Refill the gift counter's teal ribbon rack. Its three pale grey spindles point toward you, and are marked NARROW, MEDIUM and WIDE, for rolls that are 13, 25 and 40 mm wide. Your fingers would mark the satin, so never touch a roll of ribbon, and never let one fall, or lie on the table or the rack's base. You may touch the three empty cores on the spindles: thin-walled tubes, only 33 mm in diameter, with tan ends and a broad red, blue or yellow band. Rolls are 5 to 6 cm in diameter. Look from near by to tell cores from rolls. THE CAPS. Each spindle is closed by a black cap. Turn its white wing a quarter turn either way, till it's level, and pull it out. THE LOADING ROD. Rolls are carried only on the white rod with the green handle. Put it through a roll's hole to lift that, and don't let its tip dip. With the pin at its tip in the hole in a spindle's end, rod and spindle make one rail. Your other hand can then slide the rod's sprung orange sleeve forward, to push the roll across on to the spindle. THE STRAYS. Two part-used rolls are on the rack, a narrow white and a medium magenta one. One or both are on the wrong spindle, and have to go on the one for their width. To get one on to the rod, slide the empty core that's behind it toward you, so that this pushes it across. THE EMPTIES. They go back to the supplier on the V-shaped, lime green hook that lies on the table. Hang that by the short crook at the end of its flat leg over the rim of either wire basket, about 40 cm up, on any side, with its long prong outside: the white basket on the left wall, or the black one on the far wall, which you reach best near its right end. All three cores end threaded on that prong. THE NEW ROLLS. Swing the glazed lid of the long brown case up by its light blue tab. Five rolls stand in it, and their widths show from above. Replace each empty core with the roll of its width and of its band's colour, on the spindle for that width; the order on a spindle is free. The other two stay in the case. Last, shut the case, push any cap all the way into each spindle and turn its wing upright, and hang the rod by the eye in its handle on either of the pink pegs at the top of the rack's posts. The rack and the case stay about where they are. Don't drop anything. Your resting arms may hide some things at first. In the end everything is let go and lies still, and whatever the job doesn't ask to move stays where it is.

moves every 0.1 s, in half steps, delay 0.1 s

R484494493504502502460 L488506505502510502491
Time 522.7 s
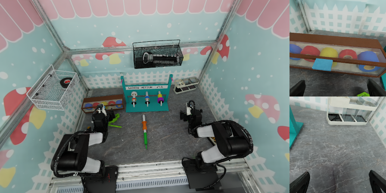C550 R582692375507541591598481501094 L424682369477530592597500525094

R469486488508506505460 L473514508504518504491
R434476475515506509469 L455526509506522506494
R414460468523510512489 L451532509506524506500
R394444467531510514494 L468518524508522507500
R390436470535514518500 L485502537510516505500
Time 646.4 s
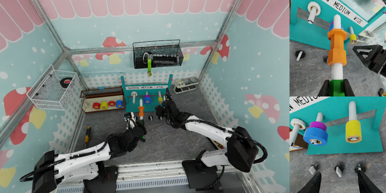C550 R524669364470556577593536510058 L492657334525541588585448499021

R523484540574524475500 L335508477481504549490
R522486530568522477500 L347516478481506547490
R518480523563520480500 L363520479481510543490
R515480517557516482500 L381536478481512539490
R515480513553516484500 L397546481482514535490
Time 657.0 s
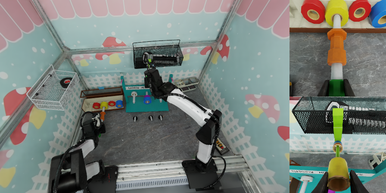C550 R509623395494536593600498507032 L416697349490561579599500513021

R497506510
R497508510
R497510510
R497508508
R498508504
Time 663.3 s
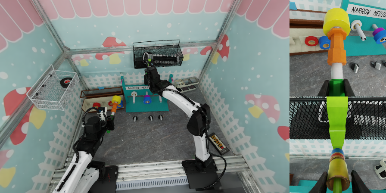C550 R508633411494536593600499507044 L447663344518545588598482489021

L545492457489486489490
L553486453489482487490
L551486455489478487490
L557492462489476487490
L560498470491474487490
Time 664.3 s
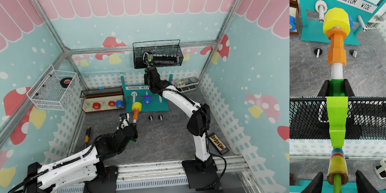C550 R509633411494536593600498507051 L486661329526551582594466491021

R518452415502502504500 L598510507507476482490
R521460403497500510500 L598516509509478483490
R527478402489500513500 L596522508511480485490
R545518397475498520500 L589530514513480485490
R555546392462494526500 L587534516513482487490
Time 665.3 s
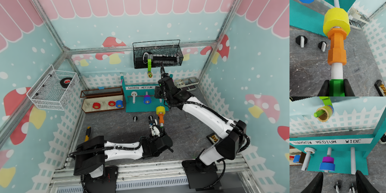C550 R522637378480556580598519511051 L528674329530544585585448496021

R558576380448486535500 L515524517506488504490
R554570383450486535500 L500512524500490506490
R550566385454486535500 L490506533495490510490
R534566412462488529500 L484502533493492512490
R518566435468490526500 L477508537491494515490
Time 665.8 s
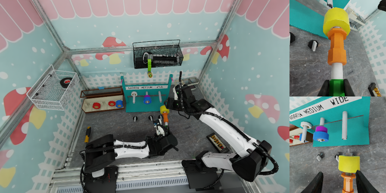C550 R537650357463571559590542506051 L536674332532541586582442497021

R490570475479492517500 L472520528491494517490
R472574504485494511500 L472526522493496518490
R469558516493496508500 L475526512493496518490
R473550518496498504500 L478526506495496518490
R482528507 L480524503497496518490
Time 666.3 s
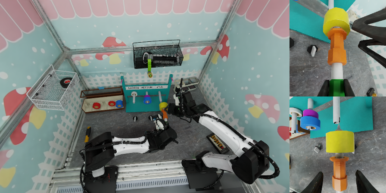C550 R537662355457576549587549501051 L535672337531543585581442500021

R486512499 L480524503497496516490
R492510495 L478526503497496516490
R494512494 L478526503497496516490
R497514492 L480524503499496514490
R497514490 L484518503499496512490
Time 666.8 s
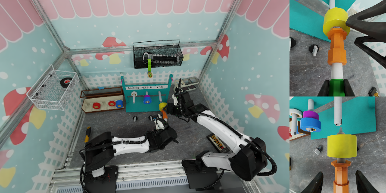C550 R535663357456575550587550502051 L535673337530545584583444501021

R499512492 L488514503501498508490
R498504494 L490510501502498506490
L492504503
L492504501
L494502502
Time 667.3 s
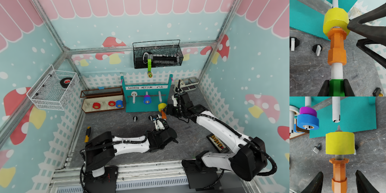C550 R535665356456575549587550502051 L534675337528547584584446502021

L494504502
L496504500
L496504500
hold
hold
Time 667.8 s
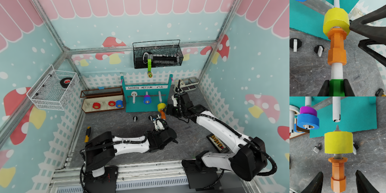C550 R535665356456575549587550502051 L533675338527546584585448502021

hold
L502496500
hold
hold
hold
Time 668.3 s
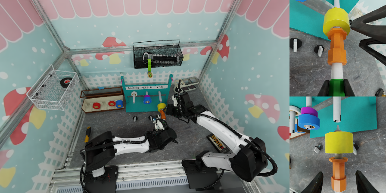C550 R535665355456575549587550502051 L533675338527546585585448502021

hold
L500498504
L501498508
L499498512
L501498514
L503498508
L506498502
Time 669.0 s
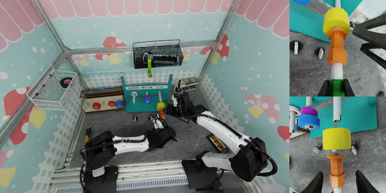C550 R535665355456575549587550502051 L532675339526546585585448503021

L508500499
L510500497
L510500497
L508500499
L508500499
L508500499
L508500499
L506500498
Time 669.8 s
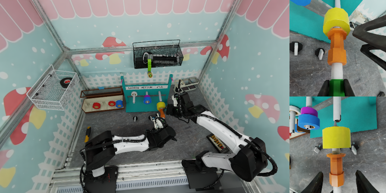C550 R535665355456575549587550502052 L532675340526546585585448502021

L506498498
L504496500
L504496500
L504496500
L502496500
L502494500
L502494500
L502496500
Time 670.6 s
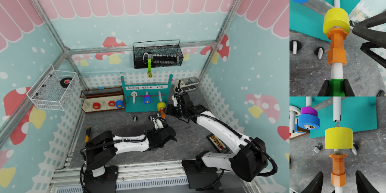C550 R535665355456575549587550502052 L532675340527546584585448502021

hold
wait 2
R491510509 L500500504
R483520521502500502500 L499500508
R476534528 L499500512
R472546532 L499500516
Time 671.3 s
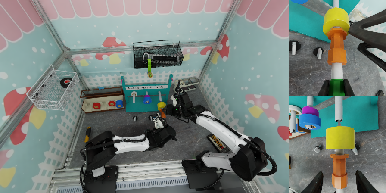C550 R534665356455575549586550503052 L533675340527546585585447502021

R474544530 L497502514
R476534526500502502500 L499502508
R484518523 L502500504
R491510519
R495504514
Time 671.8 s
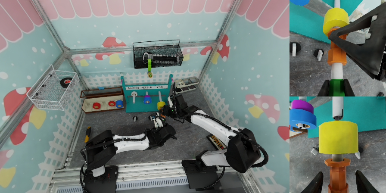C550 R530673359454575547586550503052 L532675341526546585585447503021

R497504512
R497506510
R497506510
R499506510
R499504508
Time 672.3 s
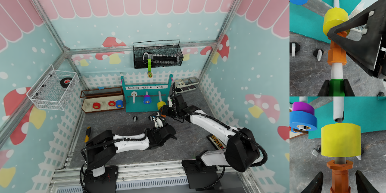C550 R530673359454575548586551502052 L532675341527546584585448502021

R502500506
R502498504
R502498502
hold
hold
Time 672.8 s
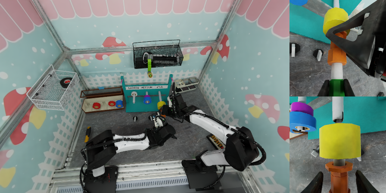C550 R530674360454575548586551502052 L532675342527546585585447502021

hold
R502498506502500500477 L500500504
R499498510502498500477 L499498508
R499498514502498498488 L499498510
R497498518 L499498510
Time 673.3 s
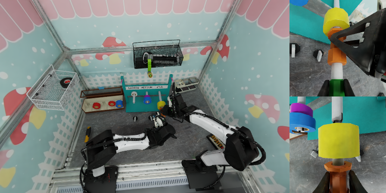C550 R530674360455575548586551502030 L532675342527546585585447502021

R496492530 L502498506
R497488544
R498488554
R496488556
R496488556
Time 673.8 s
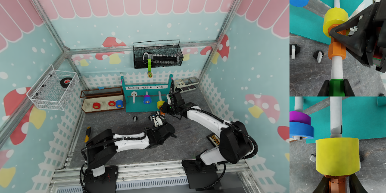C550 R529675367456576548587550501030 L532675343526546585585447502021

R498488558
R498488556
R498488556
R499488546
R500488536504498502500
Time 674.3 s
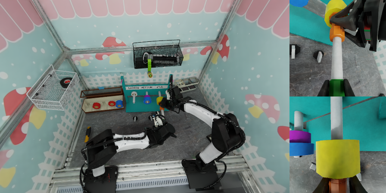C550 R528675377456576547587550501030 L532675343526547584585448502021

R500488524
R501488516
R501488514
R501488512
R501488512
R501488512
